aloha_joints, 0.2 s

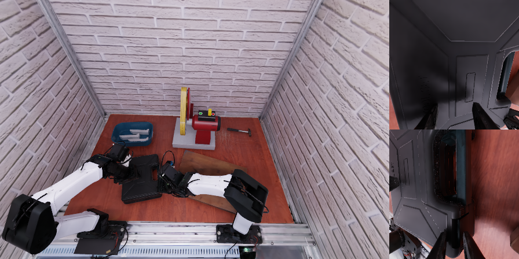R joints 62 95 52 -8 -6 57, 180 67 68, 20 59 -79, 17 -81 -56, 19. L joints -17 69 43 -48 11 -34, 218 204 82, 19 -26 -95, 23 -93 30, 42. Camera -132 -80 887, 65 -1 -76, 2 -100 3
[-0.292, 1.201, 0.749, -0.843, 0.184, -0.590, 0.47, 1.081, 1.662, 0.904, -0.142, -0.097, 0.999, 0.22]

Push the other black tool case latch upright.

[-0.289, 1.236, 0.702, -0.862, 0.181, -0.591, 0.47, 1.100, 1.729, 0.931, -0.216, -0.077, 0.990, 0.14]
